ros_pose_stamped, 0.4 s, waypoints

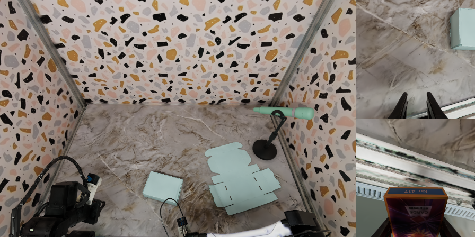R -30 -65 81, -1 -2 -100, 29 -96 1, 60. L 132 270 128, 49 -19 -85, -22 -97 9, 24. Camera -74 -29 859, 65 2 -76, 2 -100 -1
right_pose: {position: {x: -0.0297, y: -0.0654, z: 0.0810}, orientation: {x: 0.989, y: 0.146, z: -0.007, w: 0.008}}
right_gripper: {position: 0.0596}
left_pose: {position: {x: 0.1322, y: 0.2705, z: 0.1275}, orientation: {x: 0.957, y: -0.093, z: 0.264, w: 0.072}}
left_gripper: {position: 0.0238}

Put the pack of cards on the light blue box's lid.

right_pose: {position: {x: 0.1188, y: -0.0009, z: 0.0992}, orientation: {x: 1.000, y: -0.003, z: -0.004, w: -0.003}}
right_gripper: {position: 0.0495}
left_pose: {position: {x: 0.1322, y: 0.2704, z: 0.1275}, orientation: {x: 0.957, y: -0.093, z: 0.264, w: 0.073}}
left_gripper: {position: 0.0236}
